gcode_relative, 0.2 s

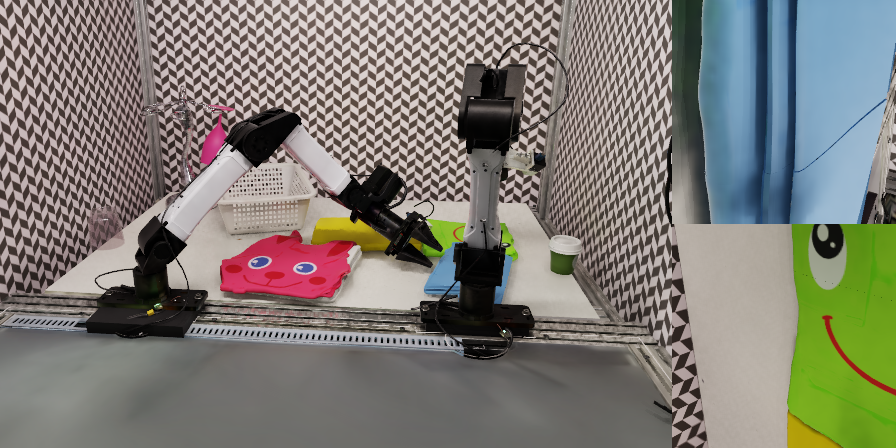R 359 -358 180, 69 0 -72, -72 1 -69, 27. L 219 -237 43, -30 -83 -47, -14 -44 88, 39. Camera -955 -148 541, 93 10 -34, 10 -99 0

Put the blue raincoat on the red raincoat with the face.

T1 G91 G1 X0.0 Y0.0 Z0.0 A0.0 B0.0 C0.0 S27.1
T2 G91 G1 X-1.9 Y-4.9 Z0.7 A-0.1 B-0.1 C-0.1 S40.0
